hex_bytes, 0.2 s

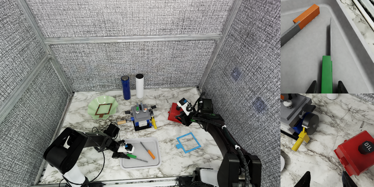R 238 705 472, -50 66 56, 76 2 65, 44. L -75 865 291, 72 66 -21, -26 -2 -96, 29. Camera 885, 0 73 68, 100 1 0

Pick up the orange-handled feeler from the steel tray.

7516C582C7BB7B383883083F8347C67D38197EAAF2
